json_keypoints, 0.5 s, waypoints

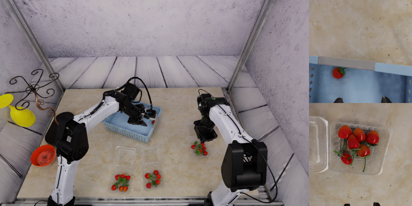R 283 -285 137, -1 0 -100, -96 -29 1, 20. L 398 -18 121, 4 -56 -83, -94 27 -23, 35. Camera -131 -67 874, 66 0 -75, 0 -100 -1
{"right": {"points": [283.9, -285.1, 257.3, 301.6, -278.7, 137.1, 263.6, -290.3, 137.4]}, "left": {"points": [392.5, 48.5, 220.6, 371.8, -10.8, 114.7, 423.5, -25.6, 127.2]}}

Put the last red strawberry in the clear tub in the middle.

{"right": {"points": [283.8, -285.1, 257.2, 301.7, -278.5, 137.0, 263.1, -290.3, 137.4]}, "left": {"points": [457.1, 48.7, 170.2, 437.4, -20.5, 70.1, 491.6, -30.8, 82.5]}}
